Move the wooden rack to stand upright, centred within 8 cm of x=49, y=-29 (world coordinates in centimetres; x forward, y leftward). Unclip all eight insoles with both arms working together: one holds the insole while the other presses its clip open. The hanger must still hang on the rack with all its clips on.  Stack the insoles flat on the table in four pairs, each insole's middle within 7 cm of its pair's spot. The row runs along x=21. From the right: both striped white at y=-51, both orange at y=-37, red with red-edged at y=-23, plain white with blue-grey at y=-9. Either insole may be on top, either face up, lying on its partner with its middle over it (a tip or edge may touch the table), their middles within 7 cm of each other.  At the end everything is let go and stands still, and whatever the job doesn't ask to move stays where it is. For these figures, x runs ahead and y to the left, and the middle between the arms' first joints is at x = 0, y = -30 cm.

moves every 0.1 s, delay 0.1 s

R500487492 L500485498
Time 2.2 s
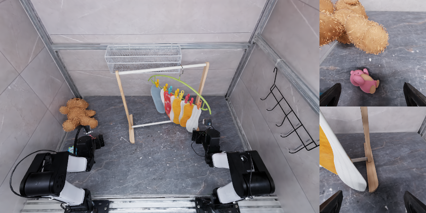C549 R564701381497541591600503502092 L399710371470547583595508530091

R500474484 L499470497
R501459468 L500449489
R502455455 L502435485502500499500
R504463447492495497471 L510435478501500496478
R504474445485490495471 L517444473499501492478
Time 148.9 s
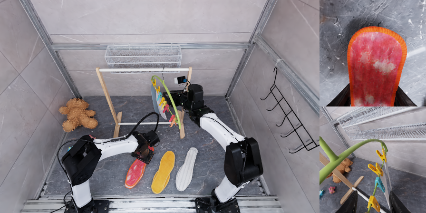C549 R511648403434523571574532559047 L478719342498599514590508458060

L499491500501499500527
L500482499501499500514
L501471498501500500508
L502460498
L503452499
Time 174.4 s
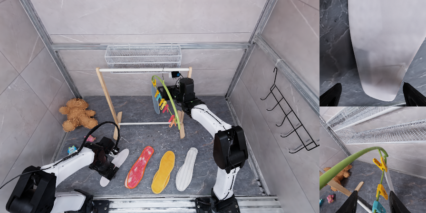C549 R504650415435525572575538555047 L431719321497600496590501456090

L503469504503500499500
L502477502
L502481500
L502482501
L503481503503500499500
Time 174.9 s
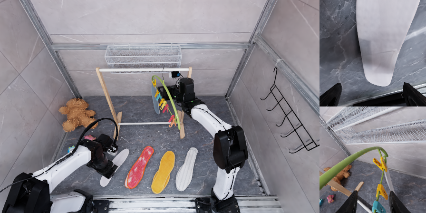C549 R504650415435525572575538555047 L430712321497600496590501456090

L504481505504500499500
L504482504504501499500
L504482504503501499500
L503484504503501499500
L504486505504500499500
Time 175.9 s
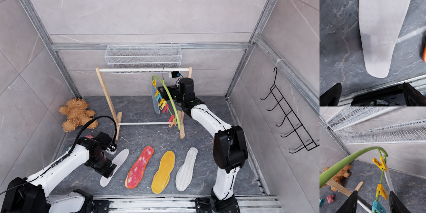C549 R504651415435525572575538554047 L430707320497600496590501456090

L503495504
L502498502
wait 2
L508502512503500497500
L514503525507499495500
L521504538510499492500
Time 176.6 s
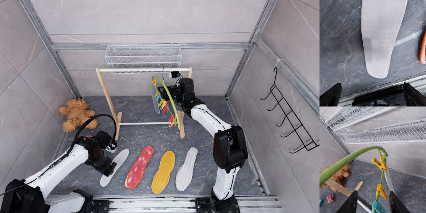C549 R504651415435525572575538554047 L431705323498600500590502456090

L526505546512499489500
L528504550513498488500
L522502539511499490500
L522501540512499490500
L524500543513498489500
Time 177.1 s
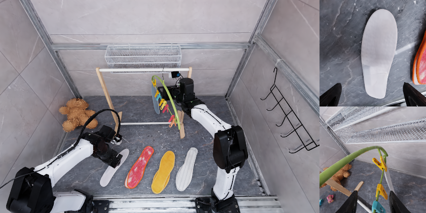C549 R504651415435525572575538554047 L438706335506599510590499456090

L527501549514498488500
L522500541511498490500
L522498543512499489500
L524497546513499488500
L527497551515499487500
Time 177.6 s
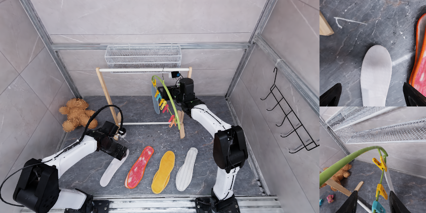C549 R504651415435525572575538554047 L445707347516597521590495456090

L522497542512499489500
L522495543513499488500
L523492547515499487500
L526492553516500486500
L520493544513499488500
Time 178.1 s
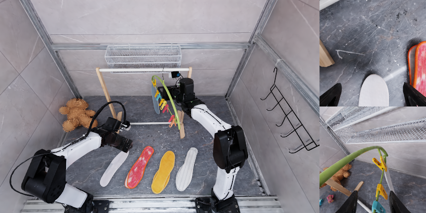C549 R504651415435525572575538554047 L452707360526591532588491454090

L521491545515500488500
L521488548516500487500
L524488553517500485500
L525486556519501484500
L526483556520501484500
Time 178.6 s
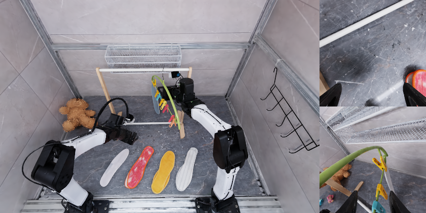C549 R504651415435525572575538554047 L459707374536583543587487452090

L524482553520502485500
L525478554522502484500
L524477554523503483500
L520478547520503485500
L520476547522504484500
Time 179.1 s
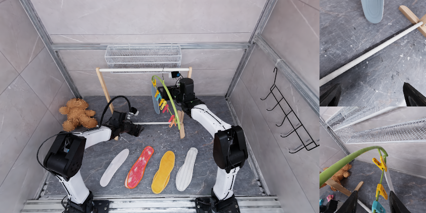C549 R504651415435525572575538554047 L468705389548568556583485447090

L522472548525505483500
L517476539521504486500
L516475536522504486500
L515473534523505486500
L513473531521504487500
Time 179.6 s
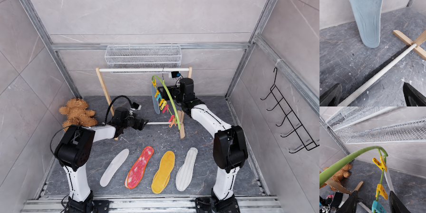C549 R504651415435525572575538554047 L474701401559549564578485440090

L511475528521505487500
L509476523521505488500
L508476522521505489500
L505480517517504491500
L506478516520505490500
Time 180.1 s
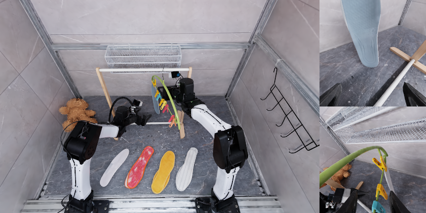C549 R504651415435525572575538554047 L479697410567531568573488433090

L507477516523506488500
L506479514523506488500
L503483509521506490500
L500482505516504492500
L498481503513503494500
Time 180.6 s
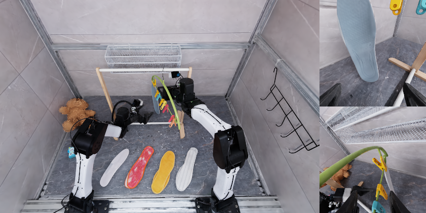C549 R504651415435525572575538554047 L482695414573513567568493427090

L497484503510501496500
L496490502508501497500
L496493502506500497500
L495494502506500497500
L496496502505500498500
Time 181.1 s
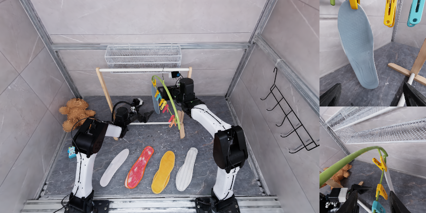C549 R504651415435525572575538554047 L483691414574506567567496426090

L497498501503500498500
L499498500
L501497500
hold
hold
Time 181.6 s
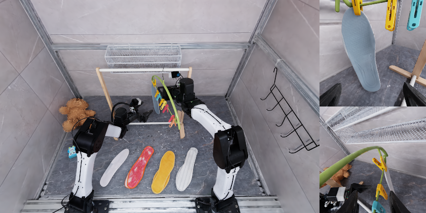C549 R504651415435525572575538554047 L482690415574502567567498426090

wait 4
L500502500
L500502500
R496502508504501500500 L506511509496502498500
R493504515507503500500 L512519518492504495500
R490503520509505498500 L517527526488505493500
R490501521510506496500 L519533526484506492500
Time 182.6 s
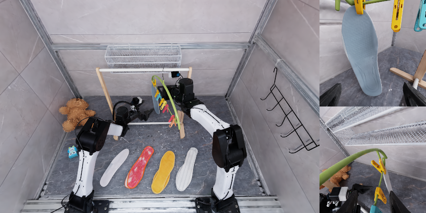C549 R504652418436523573575537554047 L484692419575501566566494425090

R488492519512506495500 L519531524483507492500
R488482519513502495500 L521525522485506493500
R491482521512500495500 L523520520488505495500
R495486516509499496500 L517514512491503497500
R497491509506499497500 L519511509493503499500
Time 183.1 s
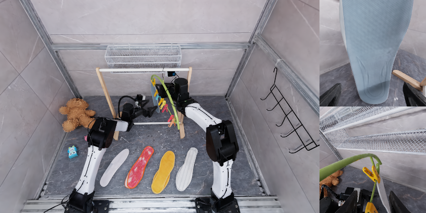C549 R501653426440519578579528554047 L490701431579502562561478424090

R497493503504499497500 L520509507494502500500
R497491501503499498500 L518506507496502500500
R497491501503499499500 L512508503496501501500
R497493501 L506509500496500501500
R497496501 L503509499497499501495
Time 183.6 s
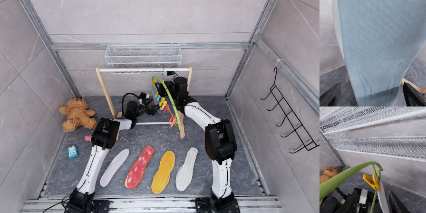C549 R500652427440517578579525555047 L495702434580502560558475423090

R498499501 L502507500497499501495
L502507499498499501492
L502507499498500501492
L502506499498500501492
L501505499498500501492
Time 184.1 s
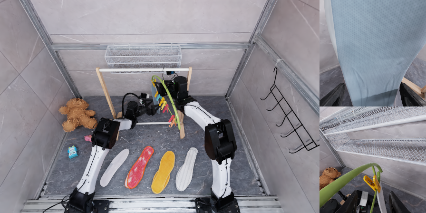C549 R500651427440516578580524556047 L496703434580504559558474423079

L501503500499500500492
L500501500500499500492
L499500501500499500492
L499499500501500500492
L499499500500500500492
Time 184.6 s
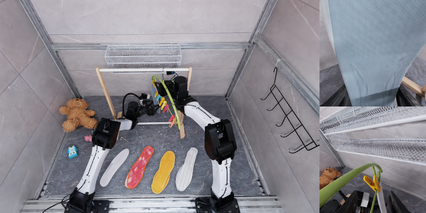C549 R500651427440516578580524556047 L496704434580505559558473423066

L500499500500500500495
L499499500500500500495
R501500500 L498499499499501501506
R501500500500502500500 L497499497498501502500
R502500500500503500500 L495499494495503505500
R503500500500504500500 L493498491493504508500
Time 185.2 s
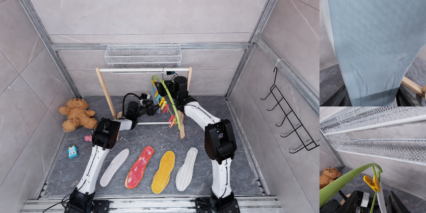C549 R500651427440517579580524556047 L496704434580505559558473423066

R503500500500504500500 L494498490492504508500
R503500499499504500500 L493498489492505509500
R502500498499504500500 L492497489492505509500
R502500498499504500500 L490496489492505509500
R501499497500503501500 L489495490492505508500
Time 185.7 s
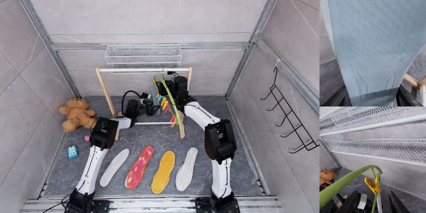C549 R502651429444517581582523552047 L496704432582515556558473423066

R500499496 L489494490493504507500
R499499496 L490494492495503505500
R499499495 L491493494496502503500
R499499495 L492493496497501502500
R499499495 L493493497497501502500
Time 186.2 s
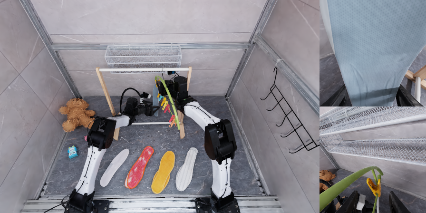C549 R502652429446517582583523550047 L495705430583523552556472422066

R498497495 L492492497
R499493496 L492492497
R500490497 L493493498
R501489498 L496494499
R501490498 L499495499
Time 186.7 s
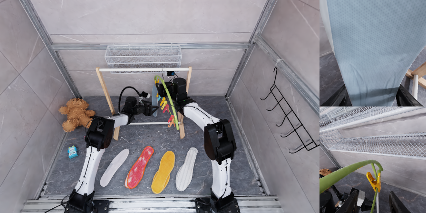C549 R502654428446518582583524550047 L493704429582526551557471423066

R501492498 L502496499
R501496499 L502497499
L502496500
R500503501 L502496500
R500504501 L502496500
